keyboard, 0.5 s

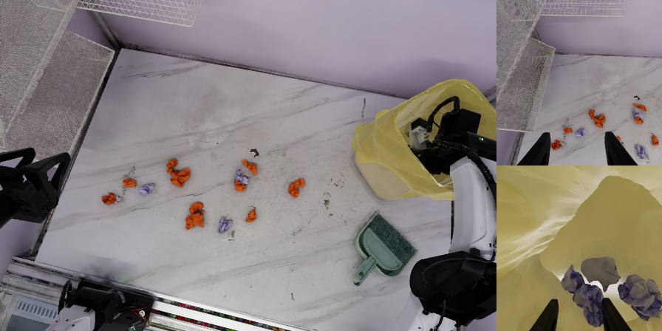R 384 712 194, -21 96 18, 92 26 -30, 41. L -303 381 114, 13 59 79, 99 1 -16, 46. Camera 770, 0 97 26, 100 0 0

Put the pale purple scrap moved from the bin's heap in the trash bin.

-
